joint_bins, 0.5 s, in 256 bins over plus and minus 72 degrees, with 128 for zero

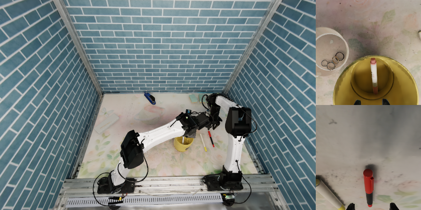R joints -2 130 103 -86 1 -3, 337 -318 52, -39 -1 -92, 2 -100 0, 33. L joints -65 117 114 -68 -19 -49, 245 -88 189, 43 -12 -89, -23 -97 3, 21. Camera -121 89 876, 64 -3 -77, -2 -100 1

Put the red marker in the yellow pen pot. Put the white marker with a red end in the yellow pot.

128 128 128 128 128 128 94 165 125 111 111 149 164 73
